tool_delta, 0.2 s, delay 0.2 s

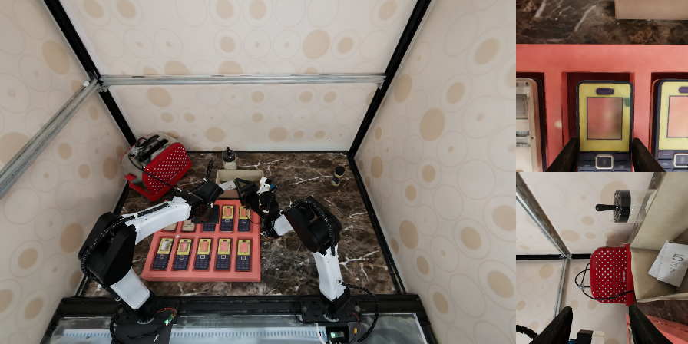R -75 745 554, -65 0 76, -1 100 0, 56. L -190 818 446, 1 94 34, 100 -1 0, 48. Camera 885, 0 77 64, 100 0 0

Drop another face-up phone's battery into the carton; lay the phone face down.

R500500500500500500501 L503495474501494501488
